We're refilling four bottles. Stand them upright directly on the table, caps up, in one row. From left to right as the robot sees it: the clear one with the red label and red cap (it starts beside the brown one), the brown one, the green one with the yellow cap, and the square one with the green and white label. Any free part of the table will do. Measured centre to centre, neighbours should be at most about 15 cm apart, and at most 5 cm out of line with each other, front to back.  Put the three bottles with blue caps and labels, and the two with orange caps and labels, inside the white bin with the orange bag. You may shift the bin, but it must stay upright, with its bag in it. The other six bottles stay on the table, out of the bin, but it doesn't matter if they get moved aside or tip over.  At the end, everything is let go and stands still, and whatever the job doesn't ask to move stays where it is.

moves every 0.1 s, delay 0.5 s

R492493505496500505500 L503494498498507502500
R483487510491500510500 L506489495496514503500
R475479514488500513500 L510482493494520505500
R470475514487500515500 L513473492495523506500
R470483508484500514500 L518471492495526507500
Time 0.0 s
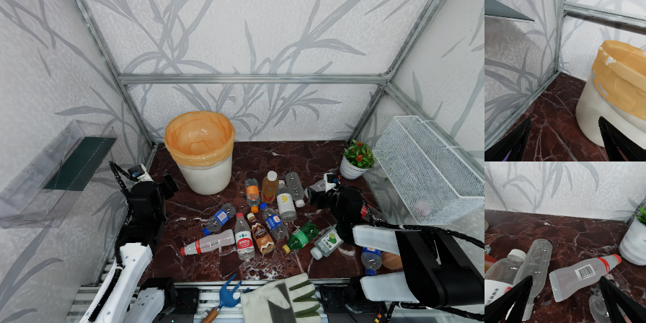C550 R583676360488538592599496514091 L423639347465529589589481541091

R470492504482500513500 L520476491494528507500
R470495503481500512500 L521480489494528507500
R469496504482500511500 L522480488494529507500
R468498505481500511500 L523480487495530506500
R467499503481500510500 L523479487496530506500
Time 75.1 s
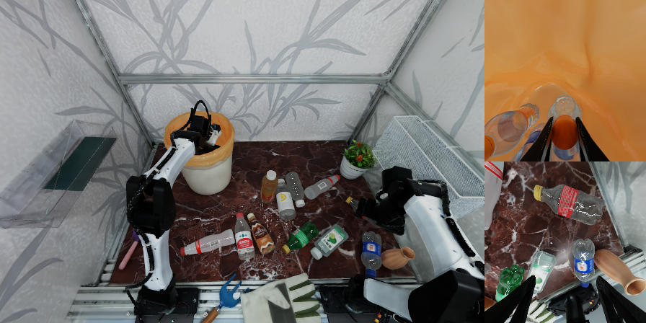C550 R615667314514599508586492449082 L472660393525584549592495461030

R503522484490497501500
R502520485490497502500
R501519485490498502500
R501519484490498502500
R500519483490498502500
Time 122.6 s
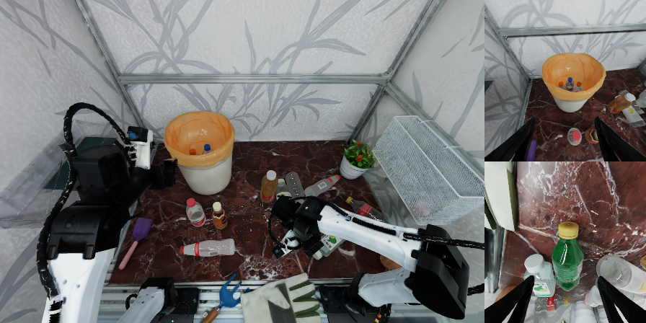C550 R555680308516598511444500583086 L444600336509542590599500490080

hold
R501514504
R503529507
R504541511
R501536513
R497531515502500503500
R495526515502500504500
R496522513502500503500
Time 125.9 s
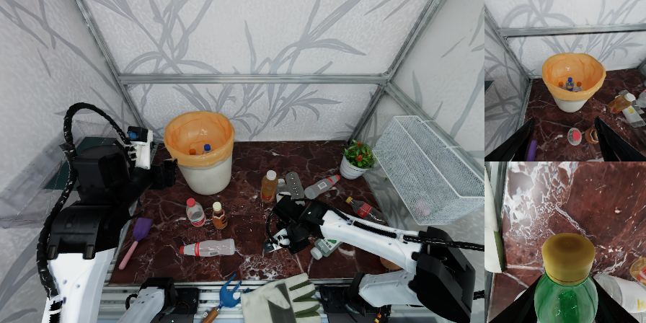C550 R543686308488599509458487590058 L444600336509542590599500490080

R452478522500507525490
R453476527501507526490
R455473530501508528490
R456471533501509529490
R458470533500509531490
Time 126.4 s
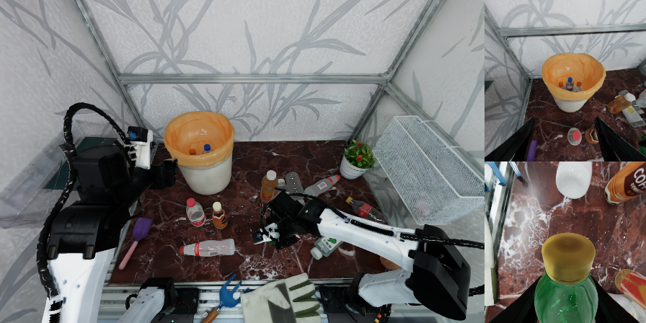C550 R527682310464593508471480594058 L444600336509542590599500490080

R459470532499509532490
R463470530497508533490
R466472526495507532490
R470473522494504533490
R472471518493502533490
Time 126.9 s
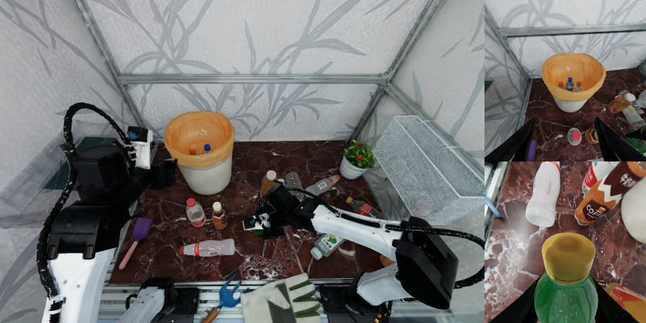C550 R516680318446583511483476596058 L444600336509542590599500490080

R476470512493499534490
R479468507494497534490
R482471501494494534490
R484473497494491533490
R486477496496491528490
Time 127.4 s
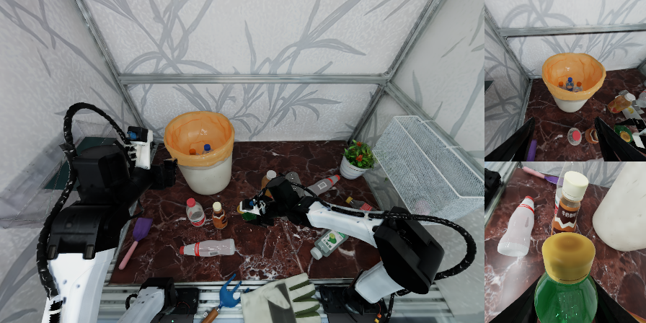C550 R505676329423562516504480598058 L444600336509542590599500490080

R487478495499492522490
R488478495502493517490
R490480496503494514490
R492486496502494512490
R493491496501495510490
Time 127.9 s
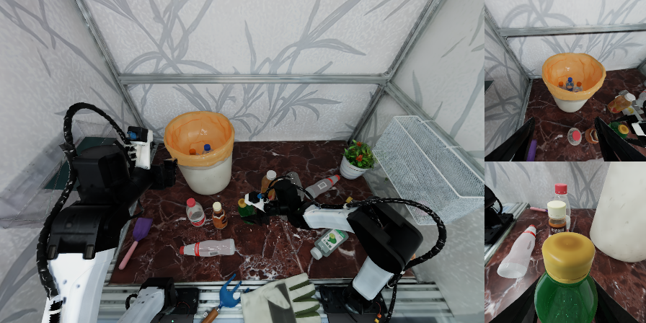C550 R500676332407537509508496600058 L444600336509542590599500490080

R494492496501496509490
R495488496501497508490
R497486497502497507490
R497486498502498506490
R498488498502498504490
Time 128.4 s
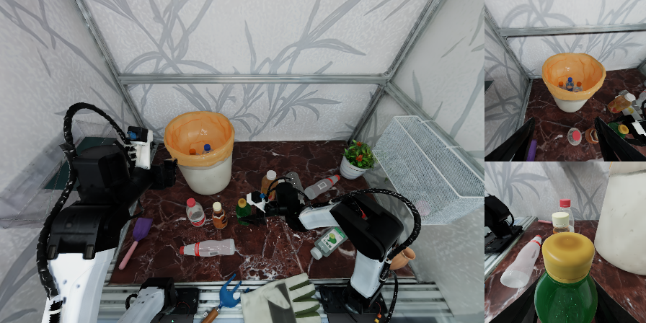C550 R497676331403523504503499600058 L444600336509542590599500490080

R498490498502498504490
R499491499502499503490
R499493499
R499496499
R500497500
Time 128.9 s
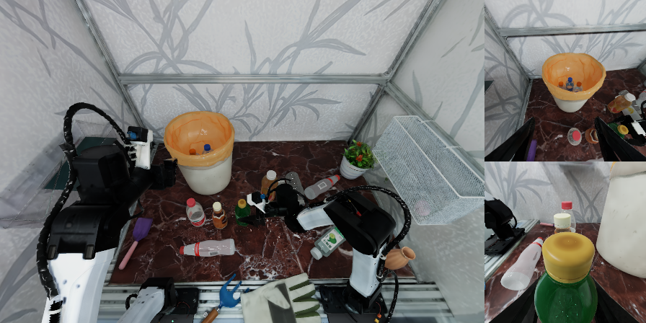C550 R497676330402519502502500600058 L444600336509542590599500490080

hold
hold
hold
R500506500
R500514500
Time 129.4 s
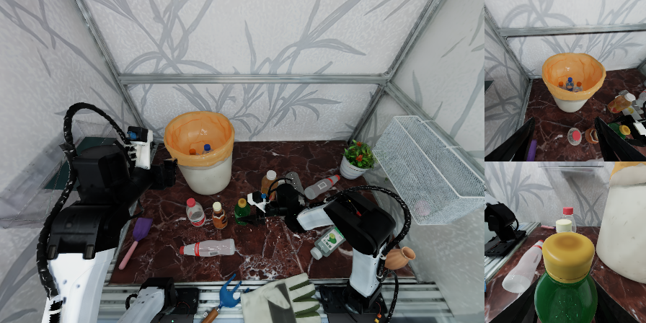C550 R496674330401517501501498600058 L444600336509542590599500490080

R500516500
R500518500
R500511500499500500529
R499505501500500500529
R499504501500500500525
R499505501
R499505500
R500505500
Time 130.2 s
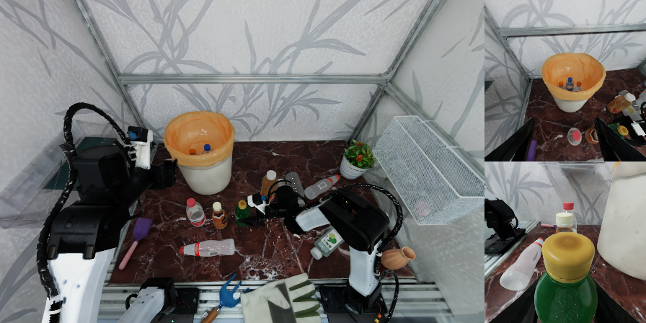C550 R496677330401516501501499600060 L444600336509542590599500490080

R506503500
R513500501
R526495500
R537488500
R538481499
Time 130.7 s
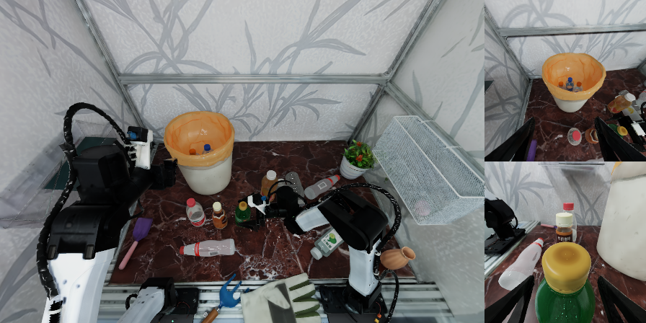C550 R496677330401516501501498600086 L444600336509542590599500490080

R533479493507499494500
R530485486510500486500
R532494480510500479500
R536505480509501474500
R540518480507502471500
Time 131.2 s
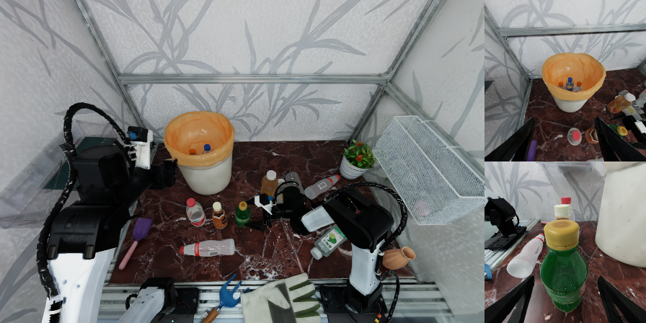C550 R505678331402517502503502600086 L444600336509542590599500490080

R543524479505501469500
R544521477505500469500
R544517477505498469500
R544511478506497470500
R545509478506496470500
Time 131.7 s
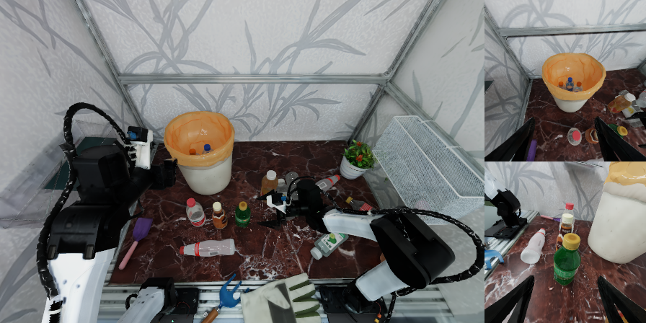C550 R516669328405530507503486599086 L444600336509542590599500490080

R546509477505495470500
R547508476504494470500
R547506476504493470500
R548504476503492470500
R548503476503491470500
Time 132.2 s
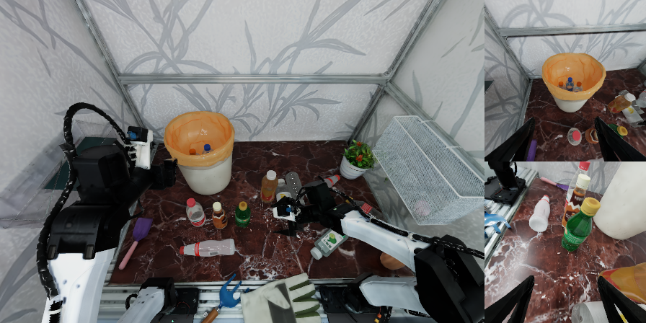C550 R531673322420559512498477597086 L444600336509542590599500490080

R549502476502491470500
R549501475502491470500
R550500475502490470500
R550499476501490469500
R550499477500489469500
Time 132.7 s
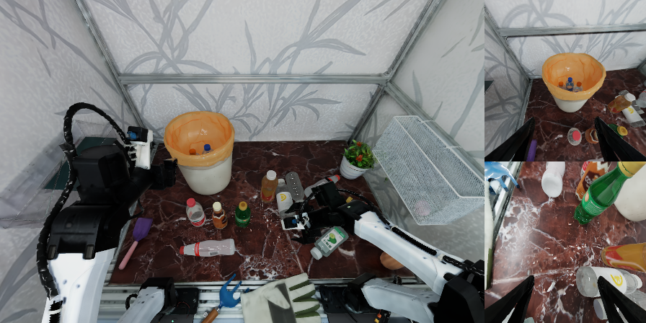C550 R546675316442581513484473595086 L444600336509542590599500490080

R548498478500489469500
R545498478499488471500
R535496481499490477500
R531496484498490479500
R528496485498490480500
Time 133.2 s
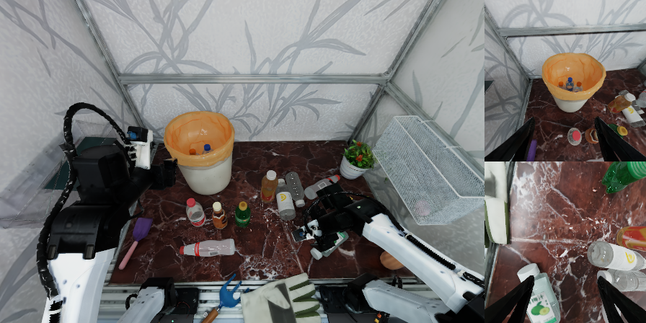C550 R562676311470594514467476591086 L444600336509542590599500490080

R526496486498490480500
R522499488498491484500
R519501489497493487500
R517504489497495489500
R516507488496495490500
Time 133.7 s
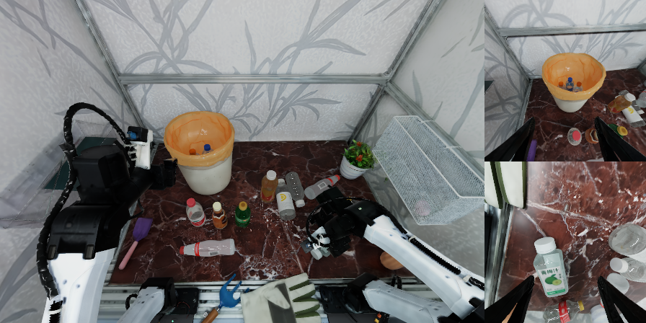C550 R573677307496599513452487587086 L444600336509542590599500490080

R515509488495495491500
R513507490496495492500
R511504491497496493500
R509502491497497494500
R508501491497497495500
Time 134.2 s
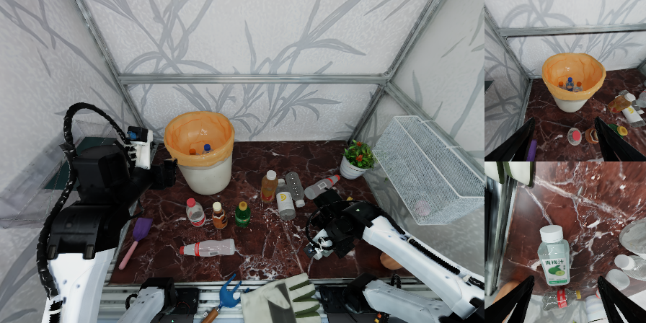C550 R577677307508599515446492583086 L444600336509542590599500490080

R508501490496497496500
R508501490496497496500
R507501490496498496500
R506500491497499497500
R505499493498499498500
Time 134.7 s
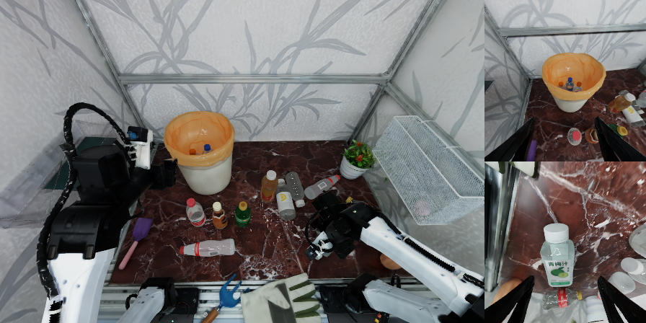C550 R579679307511598514444494582086 L444600336509542590599500490080

R503499496
R501499498
hold
hold
hold
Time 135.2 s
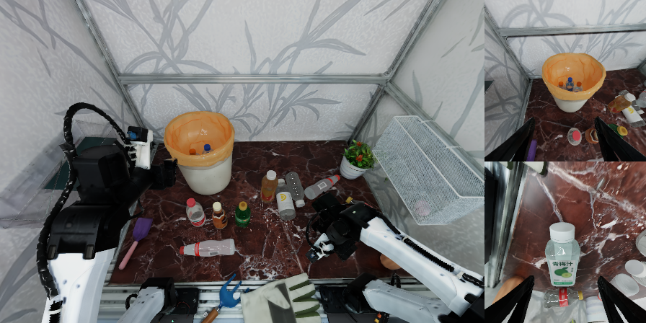C550 R580679305514598512442498581086 L444600336509542590599500490080

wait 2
R501514502
R502528504
R502539507
R500541513502501502500
R498535517504501503500
R497529518505501503500
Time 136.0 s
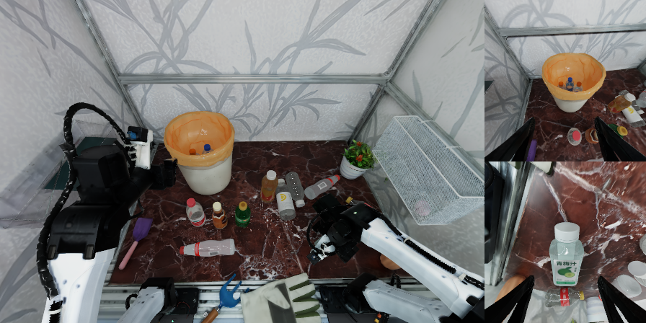C550 R581679304515598511441499581086 L444600336509542590599500490080

R495519517506500503500
R495514516505500503500
R495508513504500502500
R497504510503501502500
R497502507502501501460
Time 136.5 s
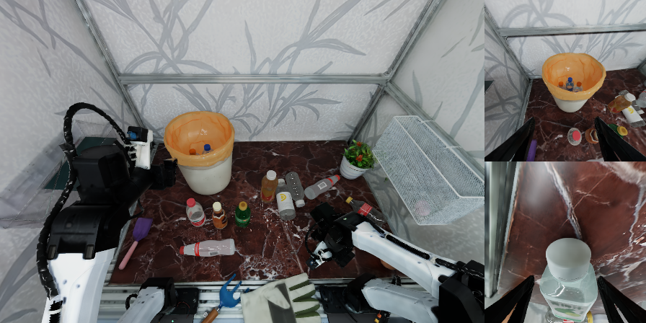C550 R584694302517598507442504581086 L444600336509542590599500490080

R498502506502501501460
R499502505501501501460
R499502505501501501460
R499502504501501501460
R499502503501500501460
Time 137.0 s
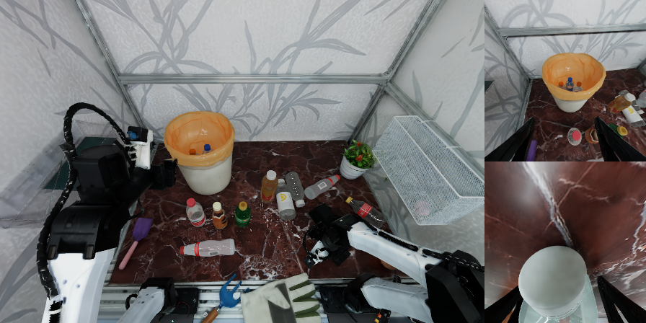C550 R583698305515598510441501581077 L444600336509542590599500490080

R499488503
R498475502
R490468505504505504490
R482464508506510507490
R476470507506514511490
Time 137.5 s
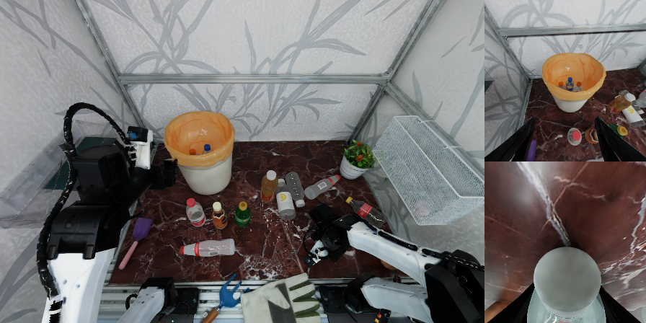C550 R583698305515598511442500581060 L444600336509542590599500490080

R472475505504517514490
R469478505503519517490
R466478507502519519490
R464479508502520521490
R463481508501520522490
R462482508500520522490
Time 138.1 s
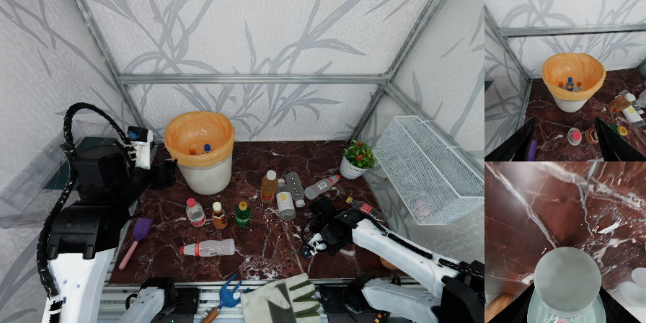C550 R578689310510598517448490585060 L444600336509542590599500490080

R461481509500520523490
R461481510500520524490
R461481510500520524490
R461481510499520524490
R461479511499520525490
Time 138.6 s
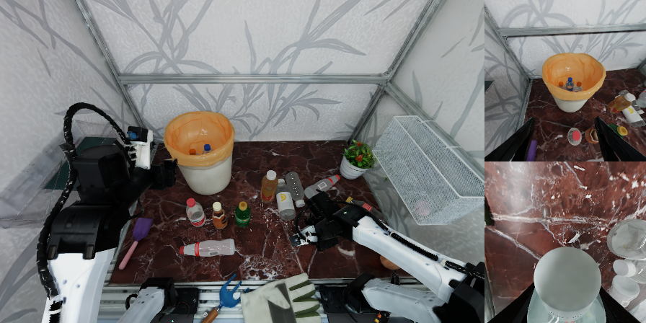C550 R568684312494598519471480594060 L444600336509542590599500490080

R461478512499519525490
R461477512499519526490
R462477511498518526490
R463477510498518527490
R464478510498517527490
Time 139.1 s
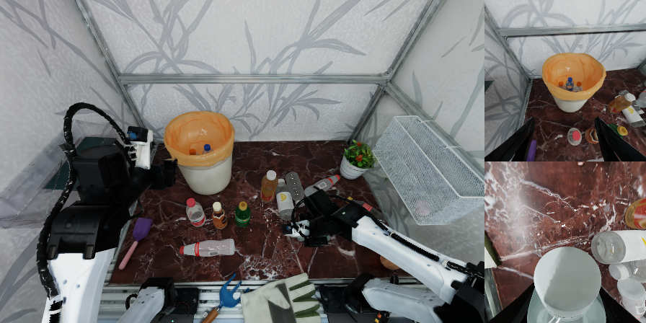C550 R557682313477595520499479598060 L444600336509542590599500490080

R464478509498516528490
R464476510498515529490
R464474512499515530490
R464473514500513531490
R464472515501512531490
